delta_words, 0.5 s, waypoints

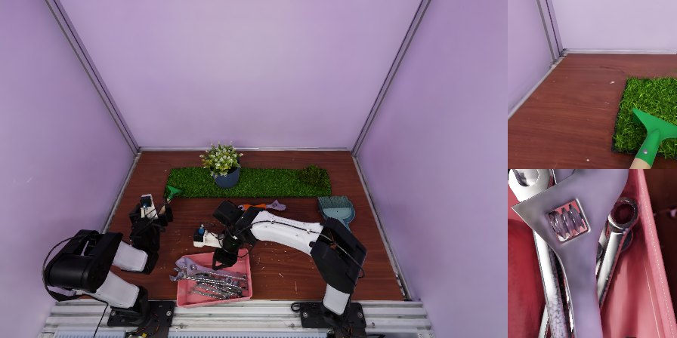R -128 780 267, -52 80 -29, 5 37 93, 33. L -396 771 479, -28 14 95, 96 12 26, 93. Camera 886, -1 76 65, 100 1 0

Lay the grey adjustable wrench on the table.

R left 34 down 27 near 15 tipnear 1 ccw 8 tipright 1 open 1 L right 0
